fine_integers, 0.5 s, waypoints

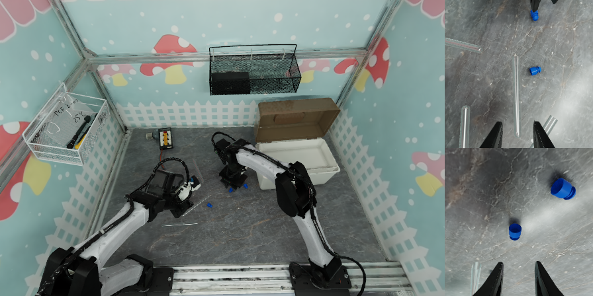R 331 -9 56, -10 9 -99, -58 -82 -1, 29. L 249 163 102, 36 -42 -83, -79 -61 -3, 33. Camera -108 29 884, 62 0 -78, -1 -100 -1
33139,-852,5641,-29363,9354,1963,2886,24857,16306,10235,25116,-12461,7754,3260

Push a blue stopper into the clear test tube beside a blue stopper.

33042,-925,5231,-29404,9511,2064,2914,24214,16766,8669,25097,-12130,7591,3300
